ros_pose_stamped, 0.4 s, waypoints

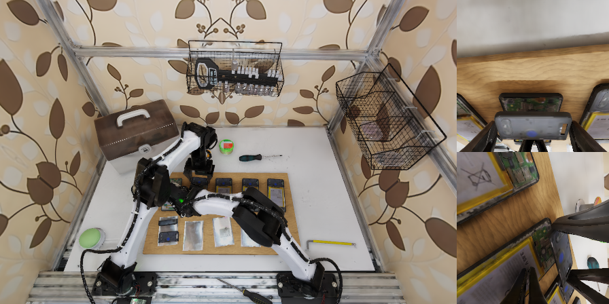R 330 88 36, 70 -5 -71, 64 -39 66, 2. L 383 82 53, -21 3 -98, -10 -99 -1, 72. Camera -123 -33 894, 61 0 -79, 0 -100 1
right_pose: {position: {x: 0.3300, y: 0.0878, z: 0.0355}, orientation: {x: 0.777, y: 0.503, z: 0.303, w: 0.226}}
right_gripper: {position: 0.0024}
left_pose: {position: {x: 0.3832, y: 0.0822, z: 0.0532}, orientation: {x: -0.993, y: 0.049, z: 0.106, w: 0.011}}
left_gripper: {position: 0.0718}

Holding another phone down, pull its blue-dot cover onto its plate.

right_pose: {position: {x: 0.3337, y: 0.0865, z: 0.0417}, orientation: {x: 0.778, y: 0.499, z: 0.311, w: 0.222}}
left_pose: {position: {x: 0.3776, y: 0.0828, z: 0.0618}, orientation: {x: -0.993, y: 0.048, z: 0.107, w: 0.012}}
left_gripper: {position: 0.0303}
